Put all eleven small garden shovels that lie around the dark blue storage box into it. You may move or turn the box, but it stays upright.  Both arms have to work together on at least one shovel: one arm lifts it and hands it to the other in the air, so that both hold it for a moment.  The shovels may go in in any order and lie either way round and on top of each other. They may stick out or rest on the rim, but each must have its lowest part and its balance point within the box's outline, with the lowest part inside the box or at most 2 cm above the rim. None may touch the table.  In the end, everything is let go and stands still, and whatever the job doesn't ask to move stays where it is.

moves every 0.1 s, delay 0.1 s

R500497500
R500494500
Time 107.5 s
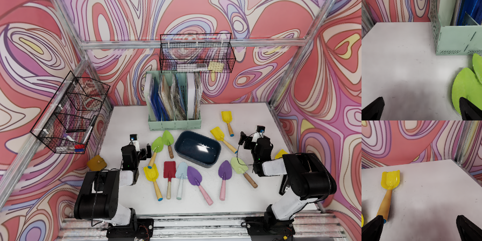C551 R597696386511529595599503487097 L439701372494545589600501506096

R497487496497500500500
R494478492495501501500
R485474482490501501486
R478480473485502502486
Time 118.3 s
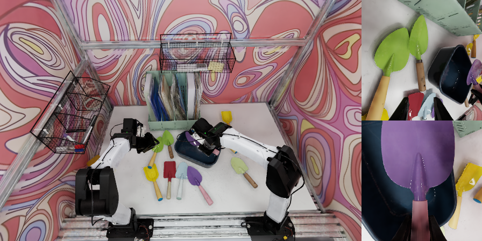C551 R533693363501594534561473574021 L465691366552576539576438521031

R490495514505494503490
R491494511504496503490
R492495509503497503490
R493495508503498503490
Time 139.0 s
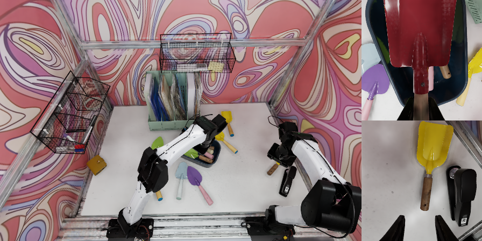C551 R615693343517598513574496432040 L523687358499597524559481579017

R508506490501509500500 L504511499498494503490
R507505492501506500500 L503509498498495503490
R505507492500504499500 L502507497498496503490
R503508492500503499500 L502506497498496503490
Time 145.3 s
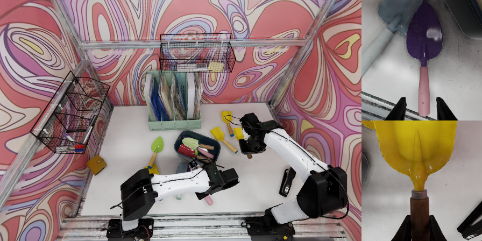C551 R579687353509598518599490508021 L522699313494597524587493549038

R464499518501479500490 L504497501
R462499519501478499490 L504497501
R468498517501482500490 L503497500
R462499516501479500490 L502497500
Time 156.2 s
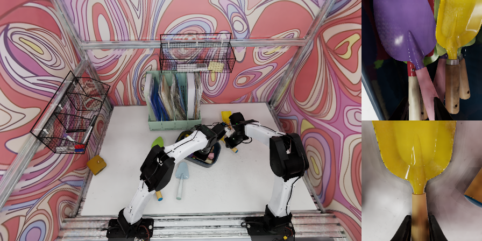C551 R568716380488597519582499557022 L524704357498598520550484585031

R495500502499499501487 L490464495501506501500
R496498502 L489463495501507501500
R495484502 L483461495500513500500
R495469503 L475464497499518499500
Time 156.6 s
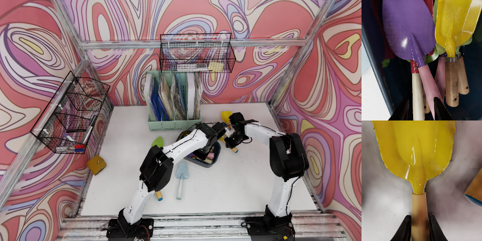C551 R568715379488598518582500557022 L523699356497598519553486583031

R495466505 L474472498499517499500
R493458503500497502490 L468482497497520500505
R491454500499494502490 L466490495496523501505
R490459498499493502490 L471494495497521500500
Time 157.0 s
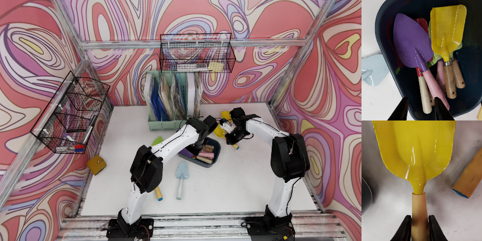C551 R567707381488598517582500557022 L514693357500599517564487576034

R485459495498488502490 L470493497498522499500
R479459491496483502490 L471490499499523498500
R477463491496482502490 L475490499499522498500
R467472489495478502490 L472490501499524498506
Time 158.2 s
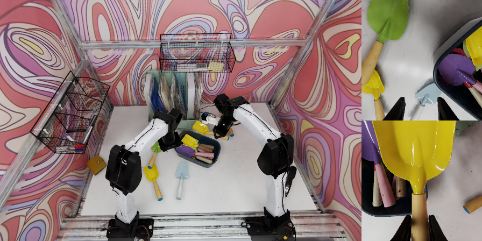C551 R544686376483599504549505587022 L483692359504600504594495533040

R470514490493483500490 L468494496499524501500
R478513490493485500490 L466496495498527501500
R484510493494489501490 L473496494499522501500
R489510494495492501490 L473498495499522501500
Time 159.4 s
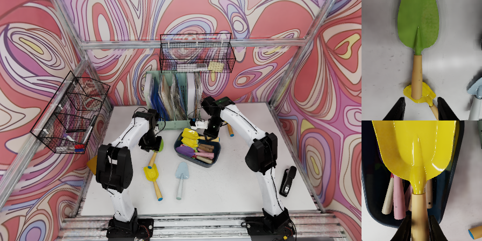C551 R533689373483598495530510595022 L460697358501600495599498487040

L499504502504504500500
L500506502503503500500
L500507502503502500500
L500504503503502500500
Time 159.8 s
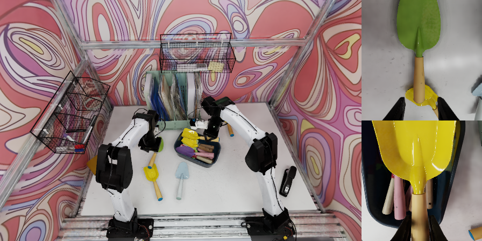C551 R533689373483598494530511595022 L460699358501600495599499484040

L500502502503502500500
L500500502503502500500
hold
hold
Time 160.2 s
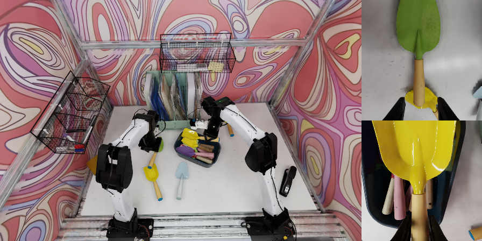C551 R533690373483598494530511595022 L460699359501600496599499484040

hold
hold
L500497501
L500496501
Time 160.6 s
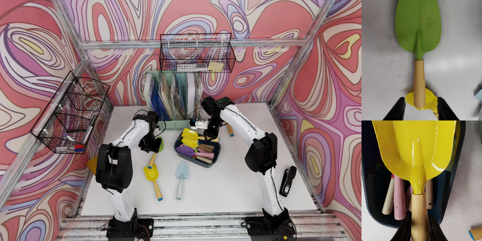C551 R533690373483598494530511595022 L460700358500600496599499483040

L500496500
L500497500
hold
hold
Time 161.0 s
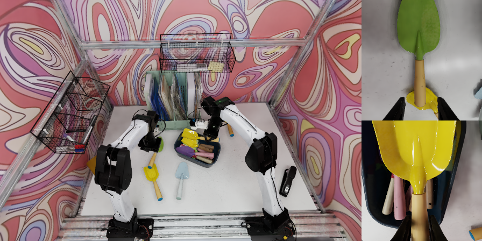C551 R533690373483598494530511595022 L460699359501600499598499483040

hold
R498505500502501499490 L500508502
R497510501503502498490 L499514504
R497519503506504496490 L499529507
R494520507511505496490 L498541509
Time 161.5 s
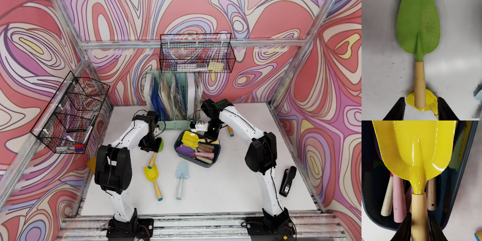C551 R534694372486599491531513594022 L460700359501600500598499482040

R493512509512505498490 L498540509
R493503513514505499490 L499541508499499500500
R494497517516505501490 L501538509
R497498513512504500490 L501533508
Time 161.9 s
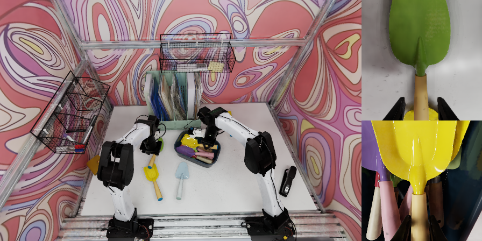C551 R533704371490599495534508594022 L459710360501600499598499483040

R498500510509503500490 L501529507
R499499509507503499514 L500520505499499500466
R501499507506502499511 L500513504499499500466
R502498505504502499508 L499511503498499501483
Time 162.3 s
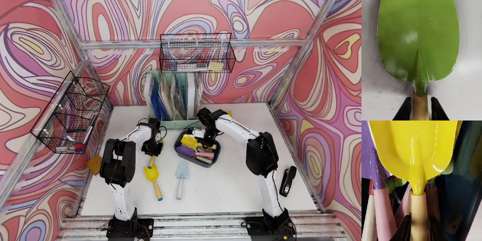C551 R532706372490599500536503593028 L460716362501600500598499482022

R500495505504502500500 L500511502498499501489
R499487505504501500500 L500504502498499501489
R499481505504501500500 L500497502498499501489
R499464503506502503500 L500479502
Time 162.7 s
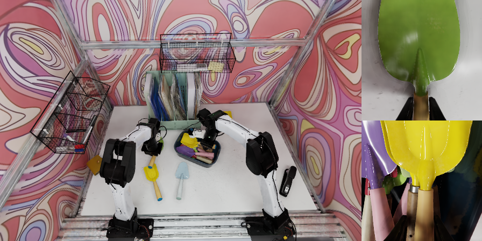C551 R532706372490600501536503593033 L460716362501600500598499482019

R498448501508504506500 L500463501
R499435494511506512504 L503450499498496500490
R498423488515508518500 L506443495498492499490
R498421479517509523508 L514441490499485498490
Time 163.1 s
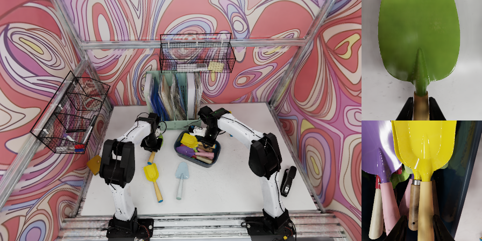C551 R533698371487599504539501592035 L460706365500600501599500484019

R495426476518510525506 L521442485498478498490
R492443476518510525508 L533457480497475497490
R491457477518510525505 L540469479497473497490
R489470484515507520500 L532483482497477498490
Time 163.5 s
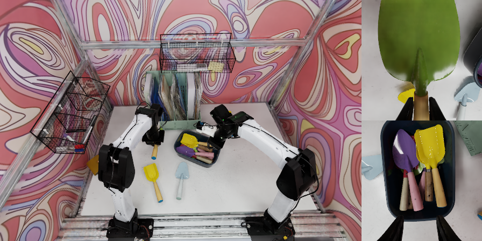C551 R535681360469593519547498588044 L467690363501600503600499500019

R487474487516507520505 L533490484497477497490
R487476490518507521506 L536493487499476497490
R489479487517507519500 L536494489500477497490
R490473487519507521500 L541494489501477497490
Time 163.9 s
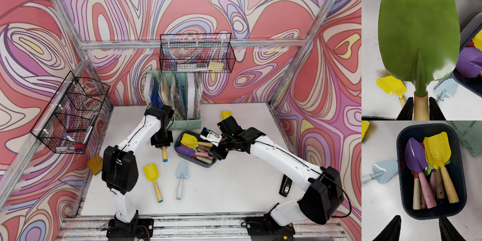C551 R535680350458587528552497586050 L477688358502600501598498519019

R489470489521508522500 L543495490502476497490
R491473491520508520500 L539496492502477497490
R492472490520509520500 L540498493502476497490
R492471491521510521500 L541500494502475498490
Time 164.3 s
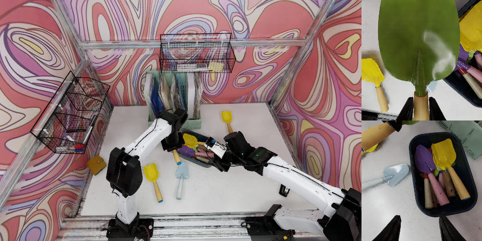C551 R535680341448576538555496583051 L490687353503600504593496536019

R494472491520510520500 L539502496501476499490
R495470492520510520500 L539504496501477500490
R495468496520510520500 L533506497501477500490
R496470496518510518500 L528505496501479501490
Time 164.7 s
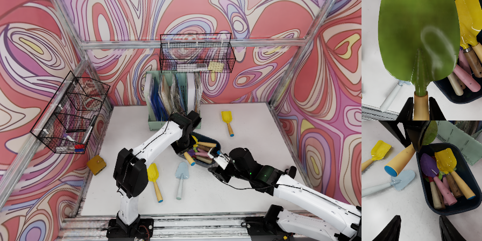C551 R534680333441564549559493581051 L503686351505600507585492552019

R498470499516510517500 L523505497500482501490
R497471503515510517500 L519505499500483501490
R497473506515509516500 L515506499500484502490
R496475507513508515500 L511506499500486503490
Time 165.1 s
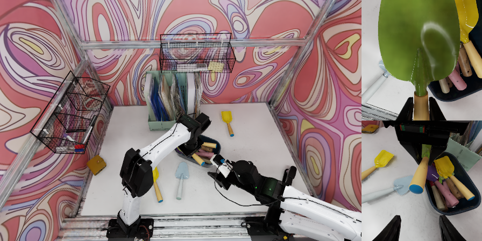C551 R533679328438554557562490578051 L510685350506599509576490564019

R495474511511507513500 L507506499499490503490
R494473514509506513500 L503506500499494503490
R493475515508505511500 L499507500499496503490
R492480514507504510500 L499507500499497503490
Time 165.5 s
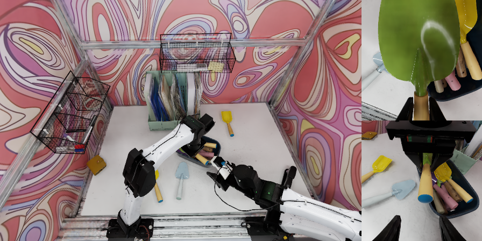C551 R532679329437548561565488575051 L513685349505599511571489570019

R492482513506504509500 L499507500498498503490
R495480511506504509500 L498507499498498504490
R497478510506504509500 L499506500498499503490
R498477509506504509500 L500504500
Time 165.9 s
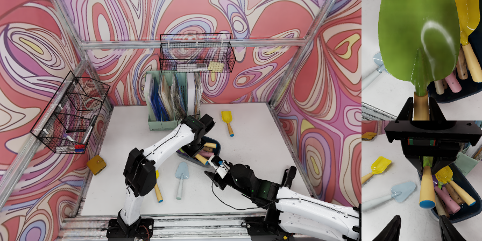C551 R530680330437547561565489575051 L513686349504599510570491571019

R499478509506504509500
R499478508506504508500
R499479508505504508500
R499481507505503507500
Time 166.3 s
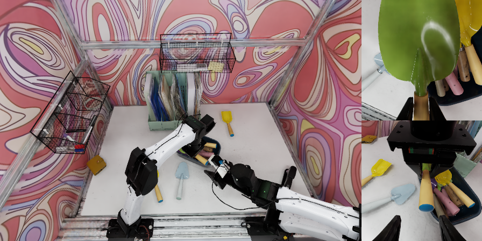C551 R530679331437545563566489575051 L513687349502600509569492572019

R499484505504502506500
R500488503503501504500
R500493501
R500498500
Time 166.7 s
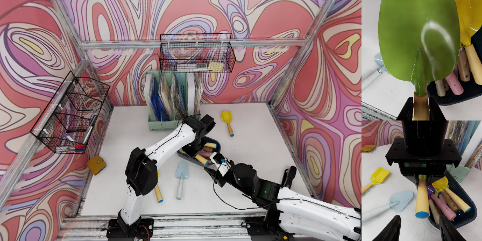C551 R530675332436539566568490573051 L513687349502600509569492572019

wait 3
R498505503
R496508507
R489514514
R483518518499498500500
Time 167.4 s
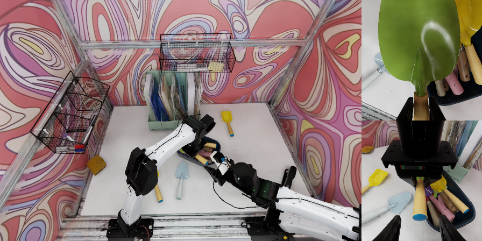C551 R530675334437539567569490571051 L513687349502600509569492572019

R480515518500497501500
R479508517501496502500
R481498512503496503500
R484492509504496504500
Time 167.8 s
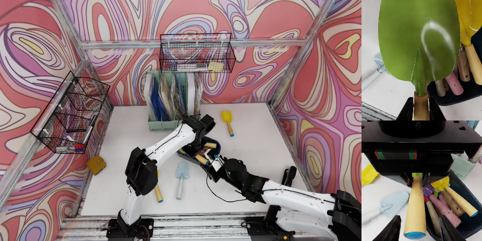C551 R526684340439543566570491571051 L513687349502600509569492572019

R487489506504497504496
R490490504503497503500
R491493503502497501460
R492495503502497500462
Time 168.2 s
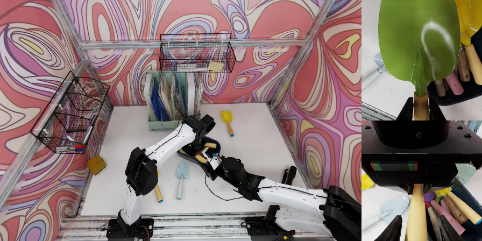C551 R524683342437540566569492572039 L513687349502600509569492572019

R493496503502498500479
R494496504502499500487 L499500498
R494496503502499500487 L499500498
R495496503502499500487 L500500498
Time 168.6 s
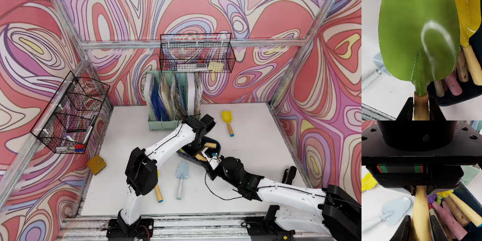C551 R523683342436540565568492572024 L513687350502599510569491572019

R495498503 L500501497
R495499502 L500500497
R496500502 L500500497
R496500501 L501500497
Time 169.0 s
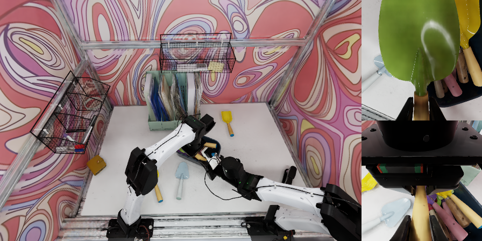C551 R522683342435539565569492572024 L512687350502599510569491572019

R497500501 L501500497499500500524
R497500501 L501499497499500500524
R497500501 L501499497499500500518
R497497501 L499498502
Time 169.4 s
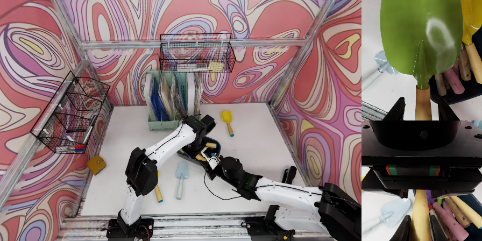C551 R522684342436540565568492572024 L513687349502600508570493571041

R498496500 L498488505503499499500
R498495501 L499479505504499498500
R498495501 L496467506506499495500
R499496501 L493460505508499494500
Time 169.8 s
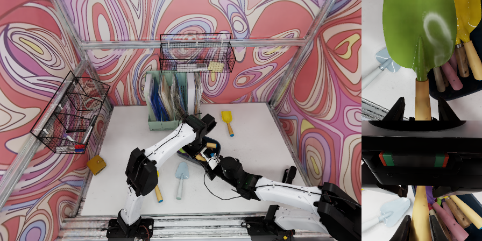C551 R522684342436540565568491573024 L514684349503600509570491571041

R499497500 L479463503510499492500
R499498500 L469463502512499490500
R501499503499498499490 L471473502510502493500
R503499506498497499490 L483482505509506495500
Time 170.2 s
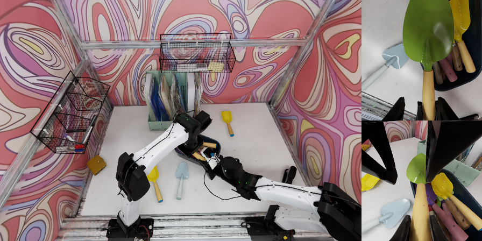C551 R522683343435539566568491573024 L508676346508599514569484571041

R508501513497494497490 L496493502507514499500
R513506516494492495490 L497501496505520503500
R518511522493489493490 L494498488505523504500
R518514523491487492490 L493493483507525503500
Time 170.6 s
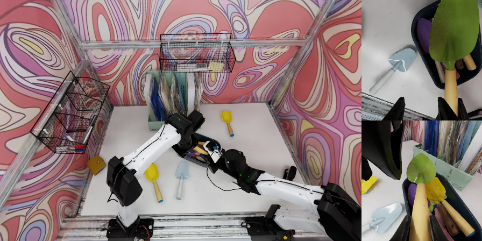C551 R525679350435538565568490573024 L504675345509598515576483563041

R512516514492487493490 L493490486507520501500
R511517512491486494490 L492490487508519501500
R512517513491486494490 L491492487508519501500
R513516514492487495490 L491496486507518502500
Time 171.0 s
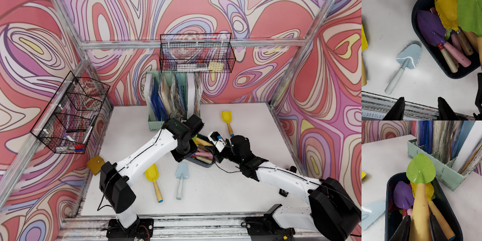C551 R531680361433544560562490577024 L502674339510598514588485546041

R512515511492488495490 L490499483508520502500
R507515502492488496490 L489503481509522502500
R501514495492490497490 L488514479510523503500
R499513490493492498490 L489521481511523502500
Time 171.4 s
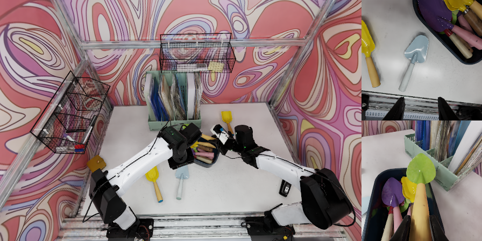C551 R536681369431548555557489581024 L499676330509599513595487527041

R498513488493494499490 L494520490510519501500
R498512489494495499490 L496523494511518500500
R499511490494496499490 L499523498511516498500
R500511491494497499490 L498525497511516498500
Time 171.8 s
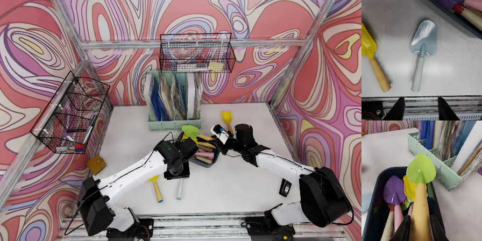C551 R536682368430549552554489584024 L495685321508599513599491507041

R500510493494498499490 L501517501511512497500
R500507495496499500490 L504513505511511497500
R500504497 L505510507510509497500
L503510508510508497500
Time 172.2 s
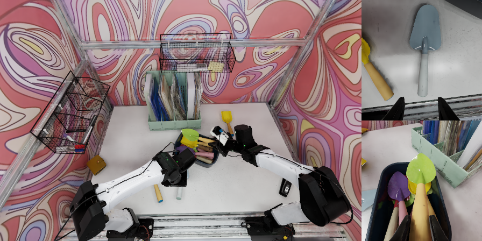C551 R535684366429552548552493585024 L494692317509599514599492494041

L503508508509507497500
L503506509509505497500
L505504511508503497500
L505504511507501497500
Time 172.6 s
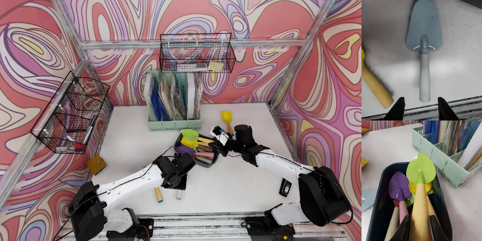C551 R535684366429552547551493585024 L494696316510598515599492488041

L504505511507501497500
L503507510506501498500
L502506510506501498500
L503502510506500498500
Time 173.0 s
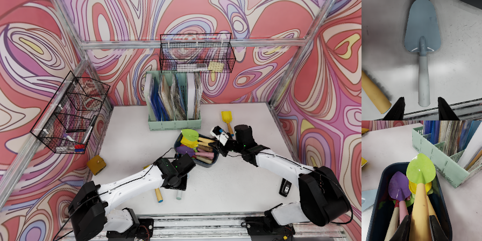C551 R535684366429552547551493585024 L495698317511598516599491487041

L502501510506500498500
L501500509505500499500
L501501509505500499500
L501500509505500499500
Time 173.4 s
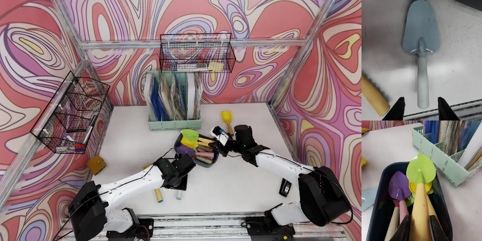C551 R535685366429552547551493585024 L495699317512598517599490487041

L500500508505500499500
L500499506504500499500
L500499503
L500498502
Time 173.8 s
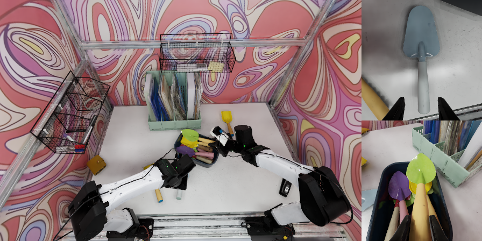C551 R535685366429552547551493585024 L495699319512597520599490486041

L500497501
L500498500
hold
hold
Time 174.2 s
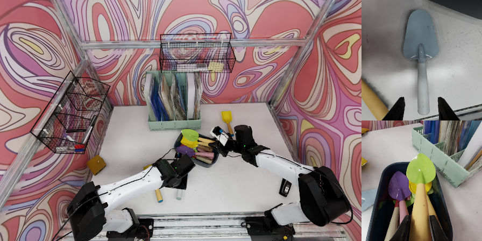C551 R535684366429552547552493585024 L495699319513597522598490486041

hold
R501503501 L502506501
R502508501500501499490 L505513503499499501500
R503517501499501498490 L508527505
R503524502498501498490 L510540507498497501500
R502523503 L508536506499497501500
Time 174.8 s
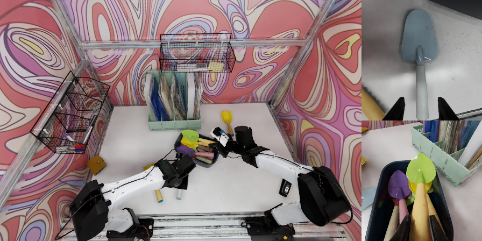C551 R536686365429552548552493585024 L496703320513597522599490486041

R501523503 L508532507
R500521503500501498490 L510528508501497497500
R500517503 L508525507501497498500
R500514503 L506522505
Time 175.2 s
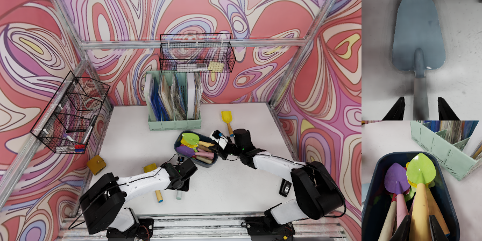C551 R537693365430554547553494585024 L497713321511597521599491487041

R499509502501500499514 L506512505500498499465
R499506502501500499511 L505507505500498499465
R499506501500500499508 L502505503500498499482
R500510499 L501505503499499500487
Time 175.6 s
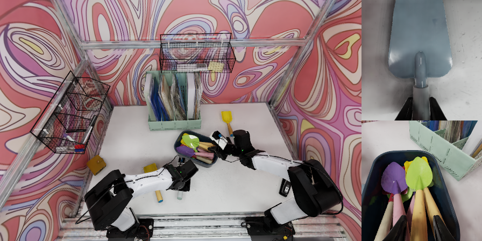C551 R537694366430552549553493584035 L499716322513597522599490487021

R500507498498500498500 L497499501499499500487
R500503498497500498500 L494492499499499501487
R502493500496503496500 L492475498
R505483502494505495500 L491459497
